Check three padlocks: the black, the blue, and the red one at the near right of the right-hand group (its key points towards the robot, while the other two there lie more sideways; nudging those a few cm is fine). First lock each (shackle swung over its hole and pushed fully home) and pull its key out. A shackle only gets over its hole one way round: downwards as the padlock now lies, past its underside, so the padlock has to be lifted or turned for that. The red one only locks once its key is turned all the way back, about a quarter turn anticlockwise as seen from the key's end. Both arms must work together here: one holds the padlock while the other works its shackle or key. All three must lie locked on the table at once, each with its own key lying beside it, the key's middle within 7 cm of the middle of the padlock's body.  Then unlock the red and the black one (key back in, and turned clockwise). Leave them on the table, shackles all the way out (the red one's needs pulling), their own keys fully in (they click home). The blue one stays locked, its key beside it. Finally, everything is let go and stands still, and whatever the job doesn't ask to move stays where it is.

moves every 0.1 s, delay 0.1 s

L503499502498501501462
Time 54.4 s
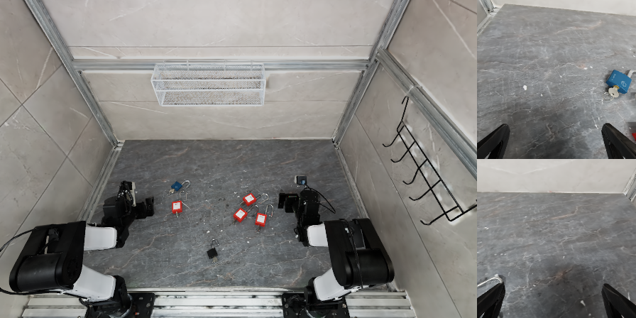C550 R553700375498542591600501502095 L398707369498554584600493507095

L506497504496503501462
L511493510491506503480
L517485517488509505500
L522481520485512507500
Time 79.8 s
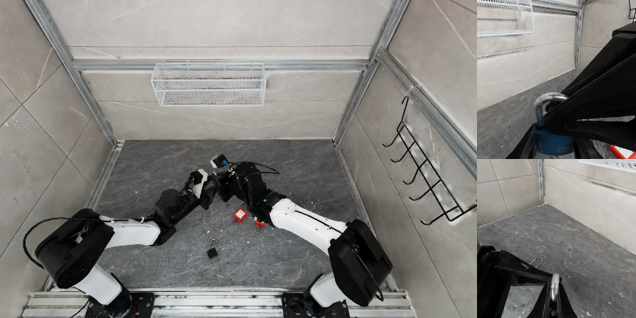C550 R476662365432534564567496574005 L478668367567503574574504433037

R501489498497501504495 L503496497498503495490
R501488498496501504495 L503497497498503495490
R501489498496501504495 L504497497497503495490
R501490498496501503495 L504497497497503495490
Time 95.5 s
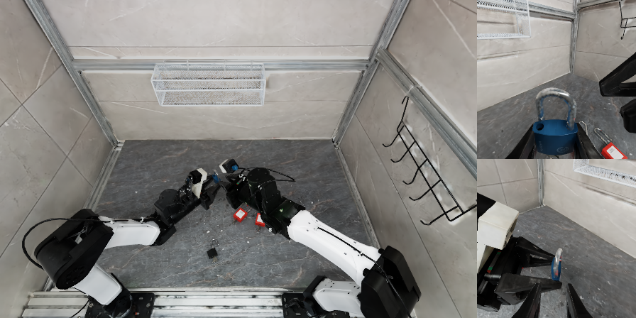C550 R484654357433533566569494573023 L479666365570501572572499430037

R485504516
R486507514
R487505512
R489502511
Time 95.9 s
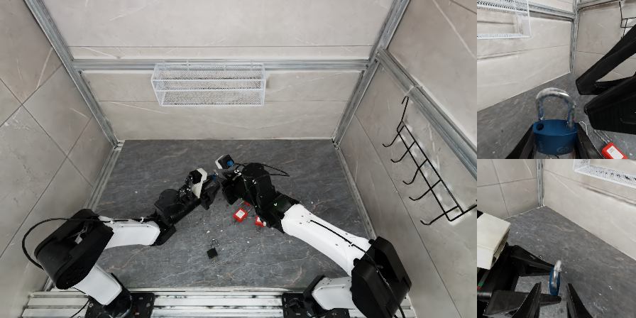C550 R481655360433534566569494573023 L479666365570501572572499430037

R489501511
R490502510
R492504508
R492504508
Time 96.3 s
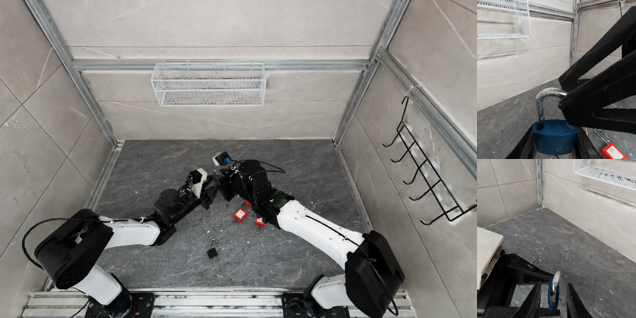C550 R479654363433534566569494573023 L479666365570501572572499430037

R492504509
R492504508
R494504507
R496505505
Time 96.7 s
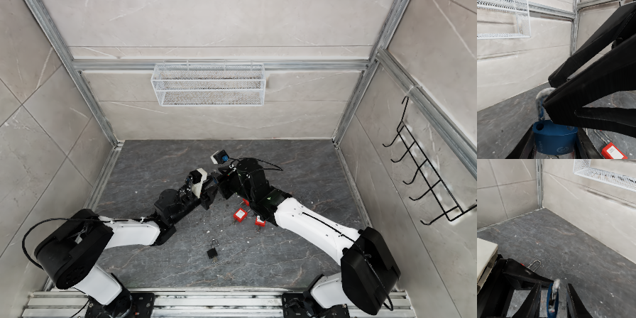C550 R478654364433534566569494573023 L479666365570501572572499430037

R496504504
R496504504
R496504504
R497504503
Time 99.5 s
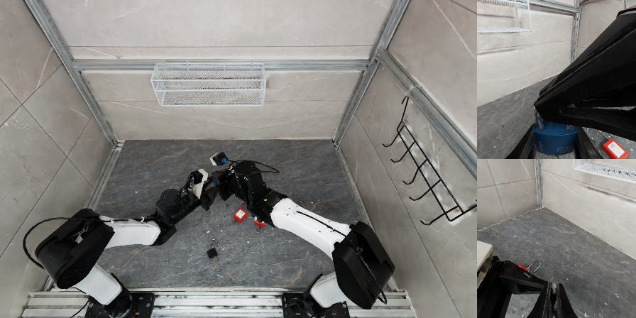C550 R476659365433533567569496572005 L479669366569504572572499431037

R514567486483500482495 L500492499503500498490
R515568485483499482495 L500492499503500498490
R516570485482499481495 L500492500503500498490
R515572484482499481495 L500492500503500498490
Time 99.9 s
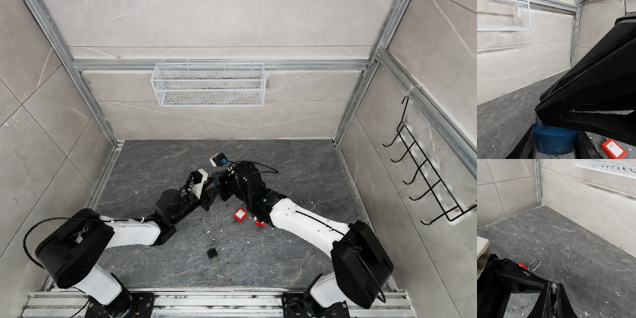C550 R476660365433534566569496572005 L479669366569504572572498431037

R516571484482499481495 L500491500503500498490
R516571484482499481495 L500491500503500498490
R516569484482499481495 L500491500503500498490
R516571483481498481495 L500491500503500499490
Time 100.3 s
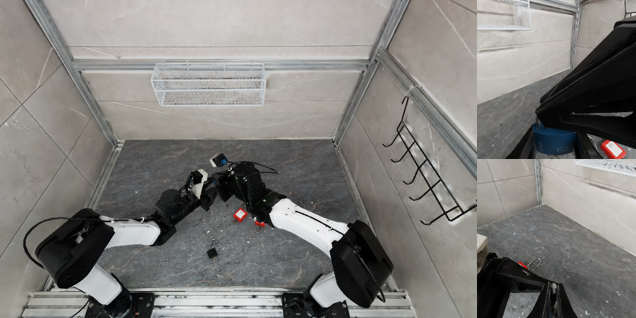C550 R477660365433535566569496572005 L479669366569504572572498431037

R516571483481499481495 L500491500503500499490
R516571483481499481495 L500491500503500499490
R516571483481499481495 L500492500503500499490
R516571483481499481495 L500491500503500499490
R516571483481499481495 L500492500503500499490
R516571483481499481495 L500492500503500499490
R516571483481499481495 L500492500503500499490
R516571483481499481495 L500492500503500499490
R516571483481499481495 L500492500503500499490
R516571483481499481495 L500492500503500499490
R516571483481499481495 L500492500503500499490
R516571483481499481495 L500492500503500499490
R516571483481499481495 L500492500503500499490
R500500500500500500495 L500500500500500500490
hold
R501503500
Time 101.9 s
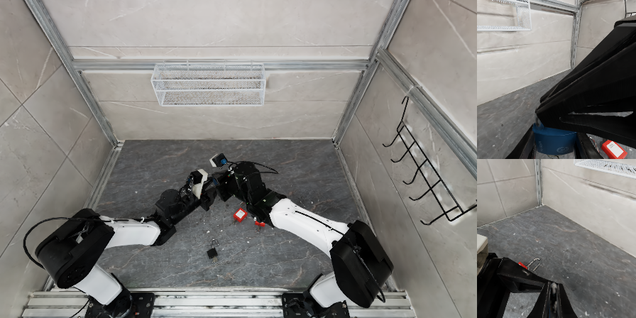C550 R476659365433533566569494572005 L478668366569503573573500431037

R502507499497501499495 L502504499
R503509499496501498495 L503506498496502499490
R503510499496501498495 L503506498496502499490
R503509499496501498495 L503506498496502499490
R503509499496501499518 L503506498497502500490
R503509499496501499518 L503506498497502500490
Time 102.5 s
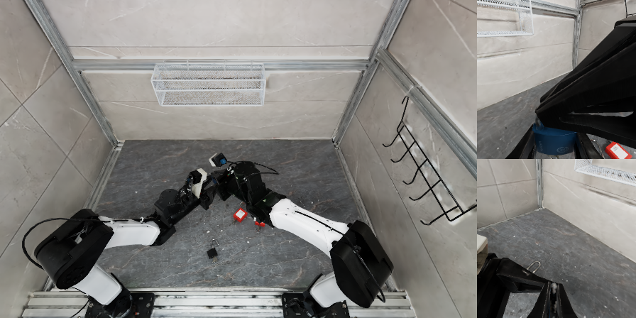C550 R476659365433532567569494572008 L478667366569502573573500431037

R502508499497501498514 L502506499497501500490
R499505497 L500510501496499501490
R498505497 L499510502496499501490
R499505498 L499510502496499502490
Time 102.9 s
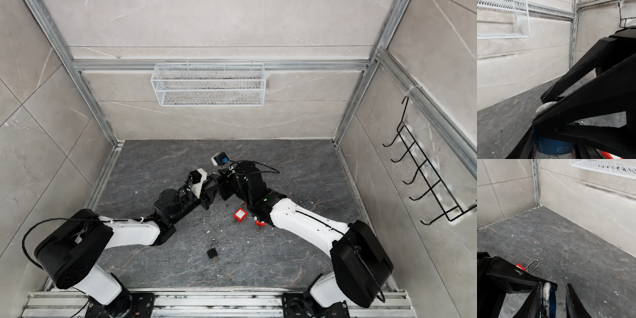C550 R477660366434534567571496571022 L479667365570501571571499430037

R499504498 L499509502497499502490
R499503498 L499508502497498502490
R499502499 L498507502498498502490
R498501499 L498506502
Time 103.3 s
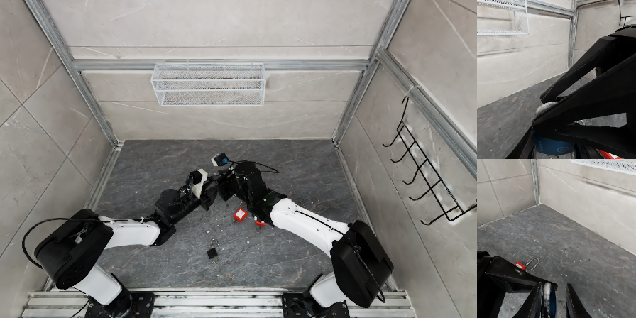C550 R478661366435536567571496571022 L480668365571503571571498429037

R498499499 L498504502
R498499499 L498504502
R498499499 L498504502
R498499499 L498503502
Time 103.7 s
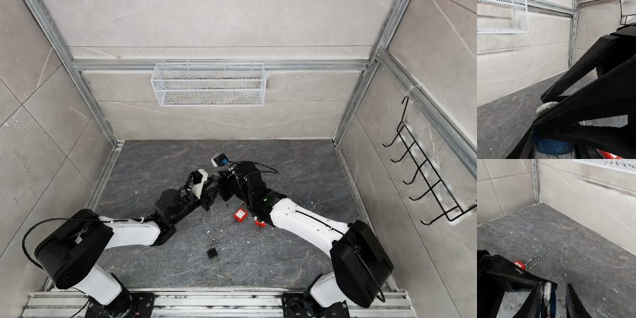C550 R478661366435536567570495571022 L479668365570503571571498430037

R498499499 L499503501
R499498500 L499503501
R499498500 L499502500
R499498500 L500502500
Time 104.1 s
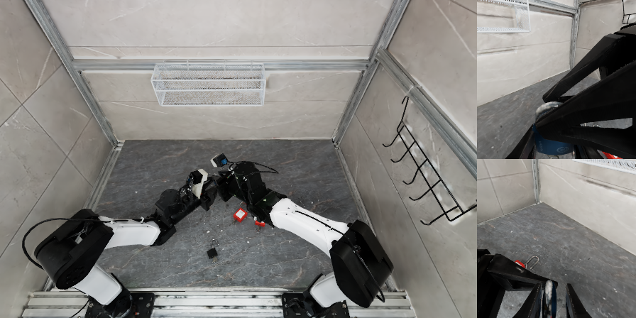C550 R477662366435536567570495571022 L479668365570504572572498430037

R500498500
R500498500
hold
R500498500
hold
R500498501
R500498500
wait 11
R504496496
R508494492
R519491483500497501514 L500501500500502500490
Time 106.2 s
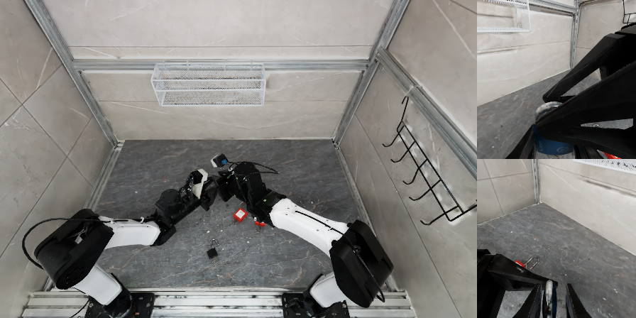C550 R478662365435536567570495571022 L479669365570504572572498430037

R527487475501495503514 L500500499500505500490
R528492478501489505507 L501499498500510500490
R525499487502484507500 L502499497500515500490
R516507495503479508500 L503499495500521501490
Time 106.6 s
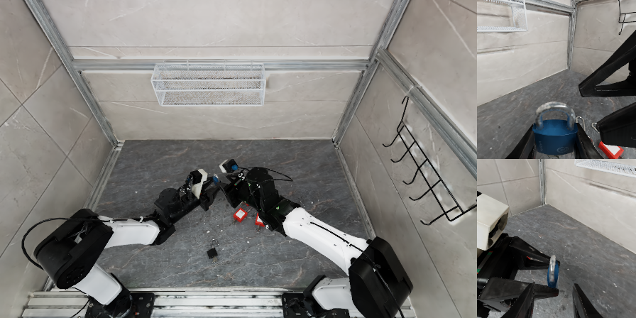C550 R486660359429532562565498576035 L479668366573504568568498427037

R508510497504475509500 L505500492499525502490
R502506496506473511500 L507503489498528502490
R500505497507472512500 L508505486497530503490
R501506495507472512500 L508508484497531503490
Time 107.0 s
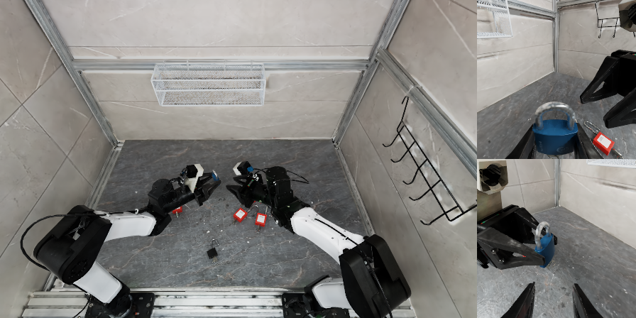C550 R491667361416526547550503587035 L479666366586502551551499414037

R502504495508472513500 L507508483496531504490
R504504495508472513500 L506509483496531504490
R506505494508472513500 L505509483496531504490
R504506494508472512500 L503510483495529504490
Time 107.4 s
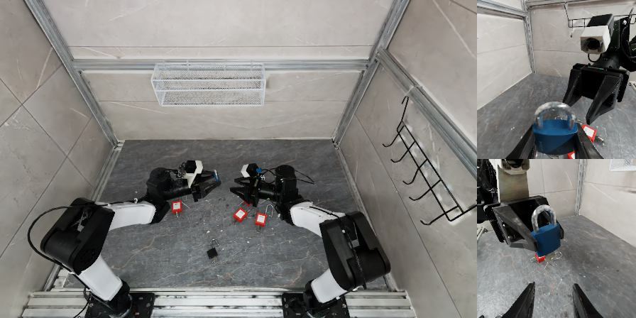C550 R493672362405514527528505596035 L480664365596503526526501404037

R502504495508473512500 L502512483494527504490
R493497496507478510500 L500512484494521504490
R487491498506484508500 L500512486494516503490
R485489498505490506500 L499513489493511503490
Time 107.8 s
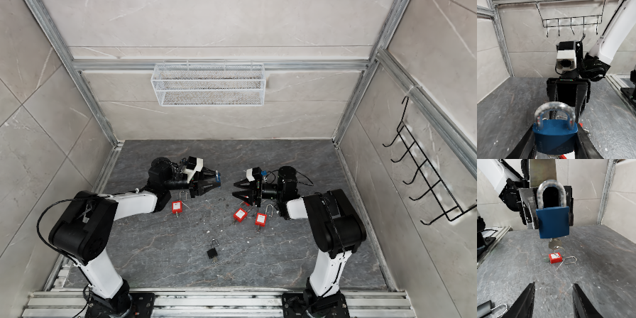C550 R492676361400503506507503600035 L481664363600504506506502400037

R486491500503493504500 L498513492493508503490
R489497502501495502500 L498512495493505503490
R491499504 L497511496493504502490
R491500506 L498511497493503502490
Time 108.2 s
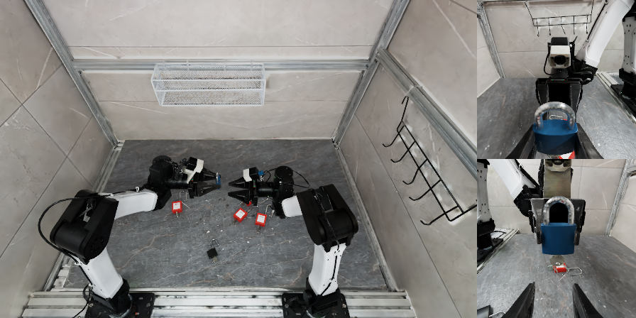C550 R488674360400499500500497600035 L481664361600505501501502400037

R490501505497500500500 L498511498493502502490
R490502506496501500500 L498509498494501502490
R492503508496502500500 L499506499496501501490
R495502510496503499500 L499503499
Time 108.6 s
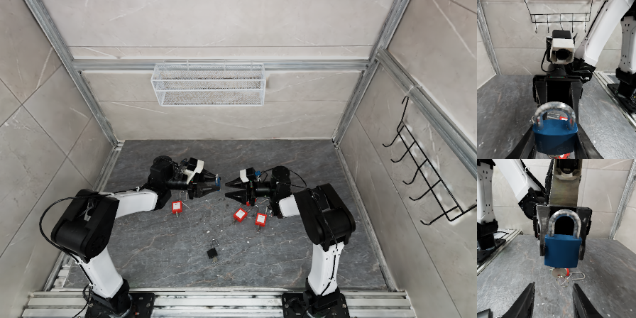C550 R485674358400498497497496600035 L481666361600506499499497400037

R498502511496503499500 L500502499
R499502511496503499500
R499503510496503499500
R499503510496503499500
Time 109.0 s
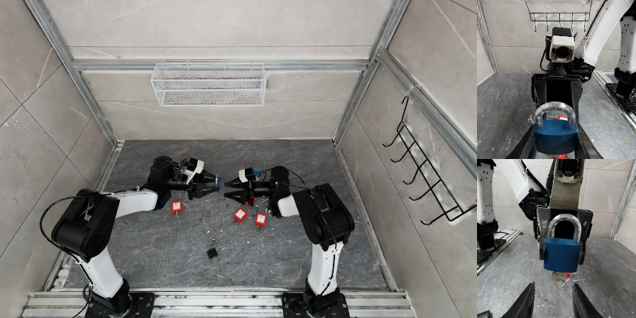C550 R485673359400498497497496600035 L481667361600506499499496400037

R499504509496503499500
R500505506496502499500
R500504504496501499500
R501502502
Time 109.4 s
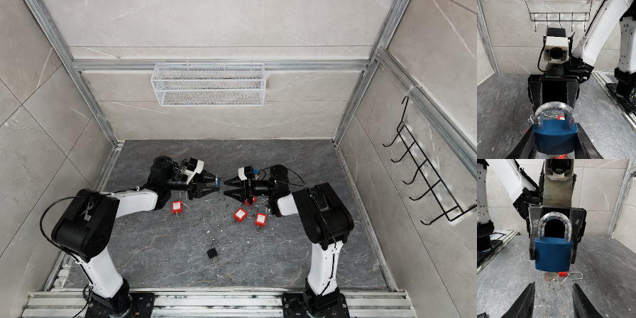C550 R485674361400499499499499600035 L481667361600506499499496400037

hold
hold
hold
R495500497500500500500
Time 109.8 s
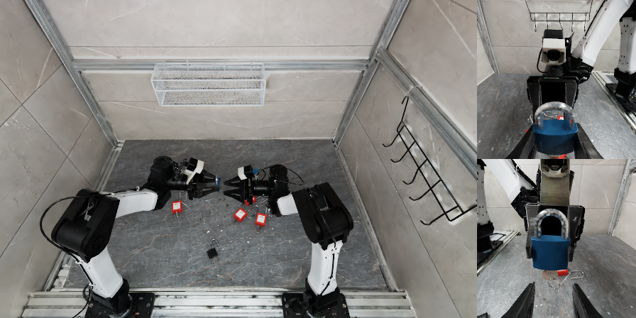C550 R485674361400499499499501600035 L481667361600506499499496400037

R491500496499501500500
R490501496
R490501496498501500500
R491501497
R492502498
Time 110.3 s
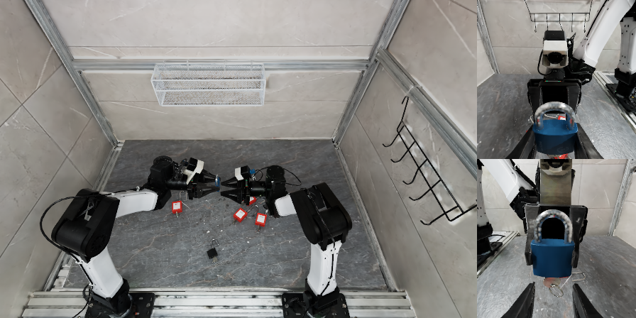C550 R482674360400499500500502600035 L481667361600506499499497400037

R491502498
R491502499
R494501500
R496500500
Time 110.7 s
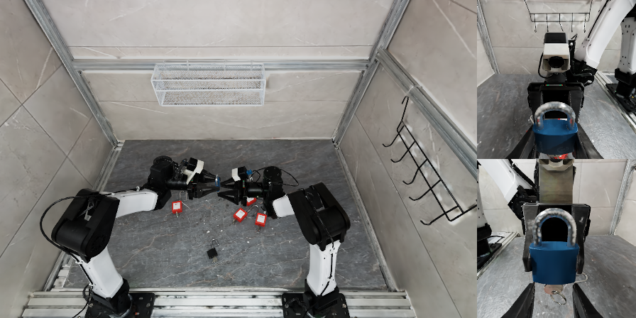C550 R479675360400500500500503600035 L481667361600506499499497400037

hold
hold
hold
hold
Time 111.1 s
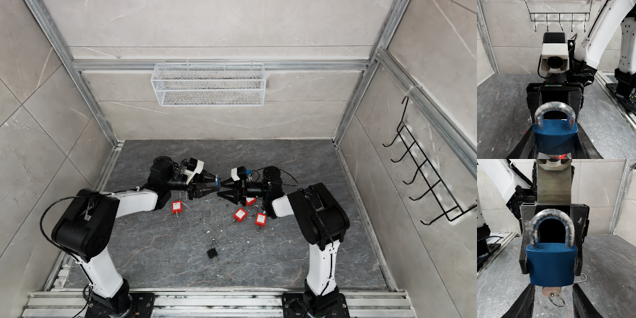C550 R479675360400500501501503600035 L481667361600506499499496400037

hold
hold
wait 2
R500499500500501500494
R500499500500500500494
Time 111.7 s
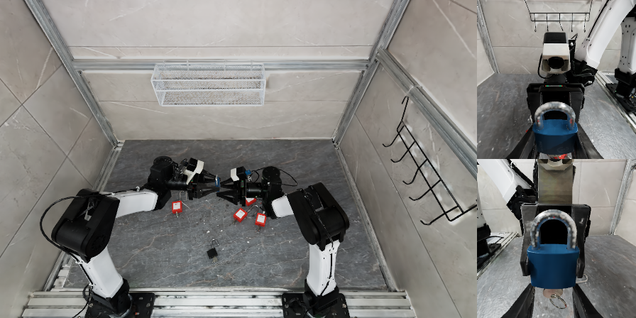C550 R479675360400500501501503600033 L481667361600506499499496400037

R500499500500500500488
R501499500500500500488
R501499500500500500488
R501499500500500500488
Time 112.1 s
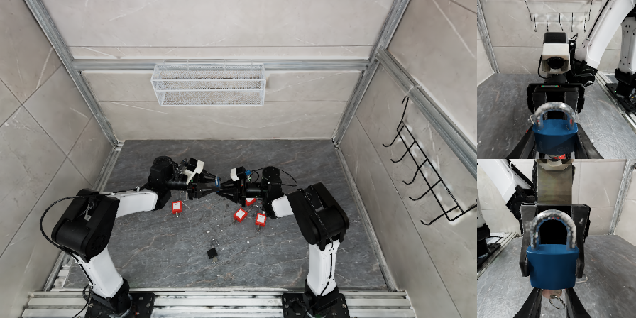C550 R479675360400500501501503600021 L481667361600506499499496400037

R501499500500500500494
R501499500500500500494
R501499500500500500494
R501499500500500500504
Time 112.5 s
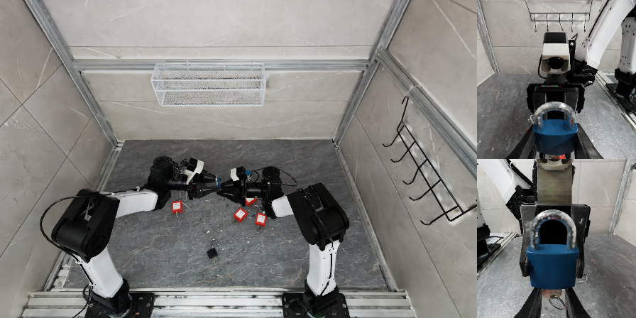C550 R479675360400500501501503600021 L481667361600506499499496400037

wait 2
R500499499500500500516
R500499499500500500516
R500499499501500500510
hold
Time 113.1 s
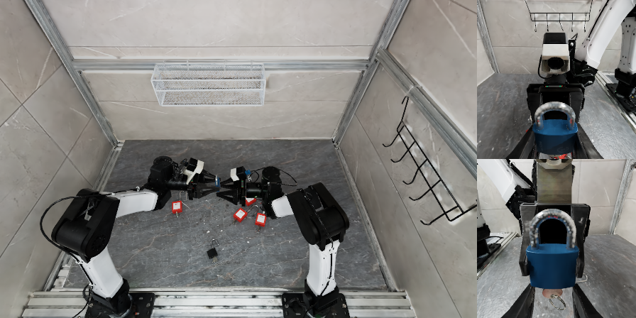C550 R479675360400500501501504600035 L481667361600506499499496400037

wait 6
R501498500
R501497500
R501497499
R501498499
hold
hold
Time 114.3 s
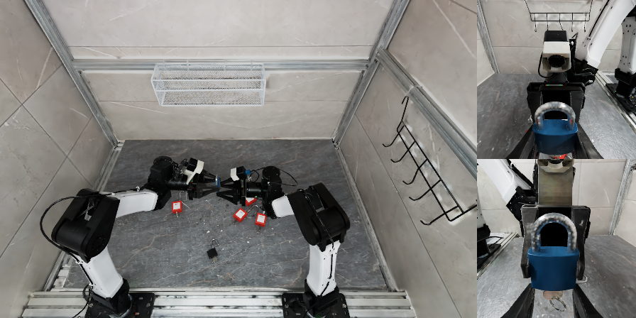C550 R479675360400500501501503600035 L481667361600506499499496400037

hold
R500500499500500500494
R500500499500500500494
R500500499500500500488
R500500499500500500488
R500500500500500500488
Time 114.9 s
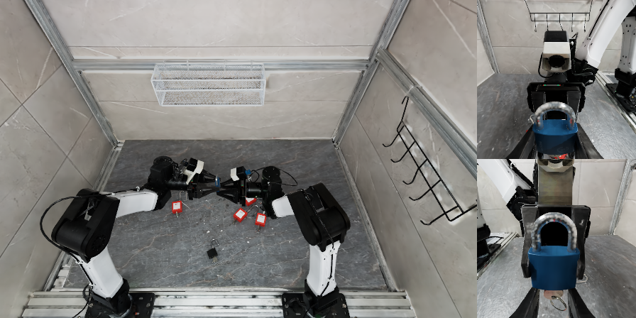C550 R479675360400500501501503600021 L481667361600506499499496400037

R500500500500500500489
R500500500500500500489
R500500500500500500494
R500500500500500500494
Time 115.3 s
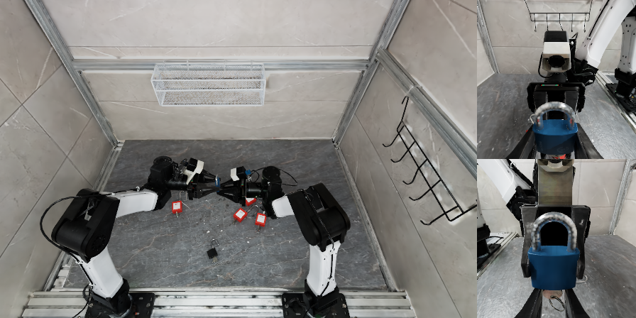C550 R479675360400500501501503600020 L481667361600506499499496400037

R500500500500500500494
R500500500500500500504
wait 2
R500501499496499499500 L500499500503500499490
R501501497492499497500 L500499500507500498490
R501503497491499497500 L500497500508500497490
R501505497491499497500 L500496501509500497490
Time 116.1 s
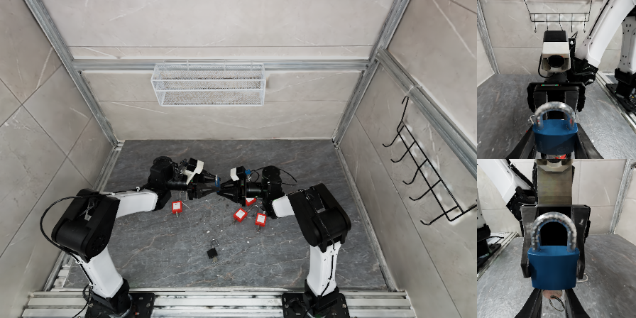C550 R479674359400501501501504600020 L481666360600505499499497400037

R500508498492499497500 L500494501508500498490
R500510498493500498500 L500492501508500498490
R500512499494500499500 L500489501507500499490
R500514499495500499500 L500486502506500499490
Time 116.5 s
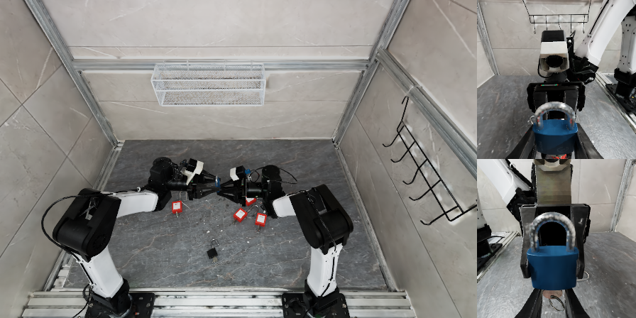C550 R479675359400502501501505600020 L481667360600505498499497400037

R500515500497500500500 L500485502504500500490
R499516501499500501500 L499483502502499500490
R499516503501499502500 L499481503501499501490
R499515503502499502500 L499480503501499501490
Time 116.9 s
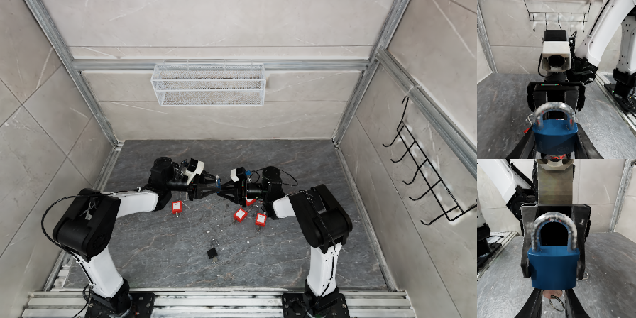C550 R479676359400501502502503600020 L481668360600507498498493400037

R499514502 L499479502
R498512501 L499478502505499499490
R499513501 L499478501506500498490
R499513501497500499500 L499479502506500498490
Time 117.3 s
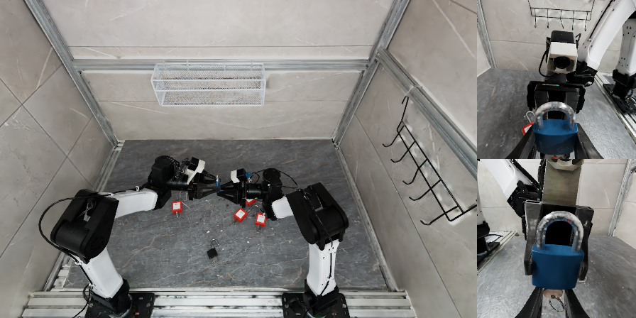C550 R479676359400499501501500600019 L481668360600508498499491400037

R499514501497500499500 L499479502506500498490
R499513501496499499500 L499480501506500498490
R500513501495500499500 L499480501507500498490
R500510501495500499500 L499483500507500498490
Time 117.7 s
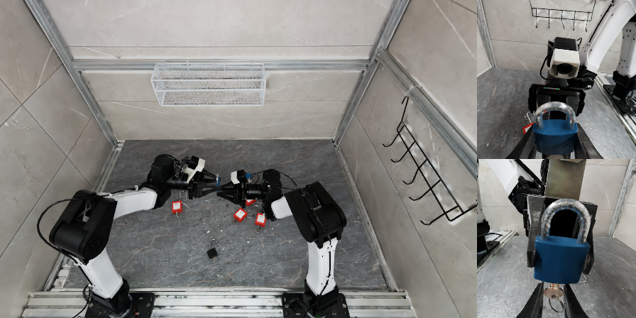C550 R479679359400499500500501600018 L481663361600507499500493400037

R500501500498500500504 L500497499
R500495501 L500509500
R500495501 L500513500496501501490
R500495501 L500513500496500501490
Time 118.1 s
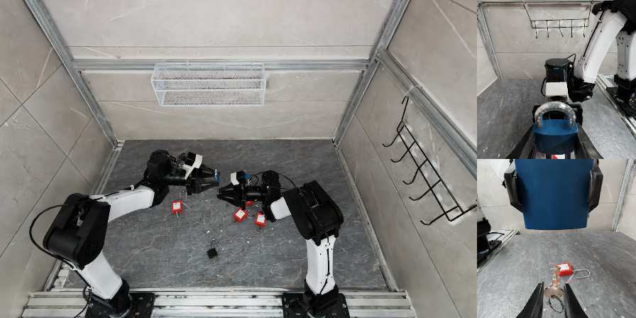C550 R479680359400500500500504600018 L481659361600506499499499400037

R500496500 L500512501496500501490
R499496500 L500512501496500501490
R500496500 L500510500496500501490
R500496501 L500507499
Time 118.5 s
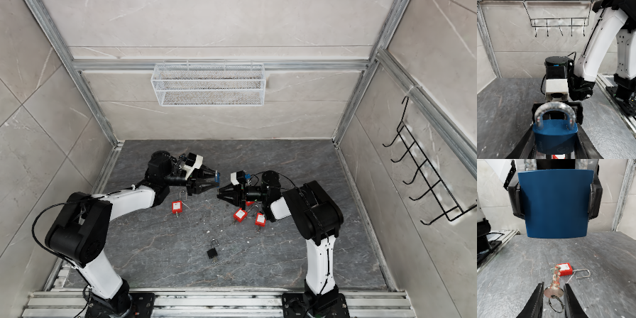C550 R479680359400500500500504600018 L481662361600506499499497400037

R500496501 L500503499
R500496500
R500496500
R500496501
